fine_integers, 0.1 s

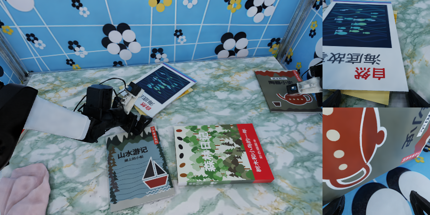R 488 -580 40, 51 -35 -78, 84 2 54, 93. L 461 62 13, 56 -61 -56, -74 -68 0, 93. Camera 21 3 542, 65 -2 -76, -7 -100 -3
48765,-57993,3976,18311,16755,1914,9320,46058,6236,1292,22731,-10016,12138,9311

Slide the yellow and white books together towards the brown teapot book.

48678,-55495,3735,18583,16976,2244,9320,45918,4119,-774,23892,-8798,11860,9320
